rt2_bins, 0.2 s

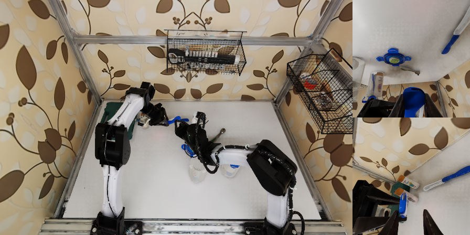R 423 59 172, 87 43 -24, 9 -62 -78, 32. L 445 120 154, 8 -58 -81, 100 4 7, 27. Camera -134 67 885, 64 1 -77, 1 -100 0

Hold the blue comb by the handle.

0 133 128 129 128 128 128 167 128 128 128 128 128 128 213
